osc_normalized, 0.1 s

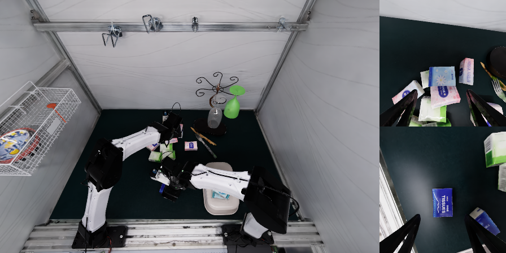R 182 23 77, 12 36 -92, 95 -32 0, 81. L 486 52 103, 67 10 -74, 15 -99 0, 88. Camera -55 -60 793, 64 -1 -77, -2 -100 0

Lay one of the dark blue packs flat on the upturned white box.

[0.007, 0.022, -0.082, 0.006, 0.002, 0.003, -0.80, 0.000, 0.000, 0.000, 0.000, 0.000, 0.000, -1.00]
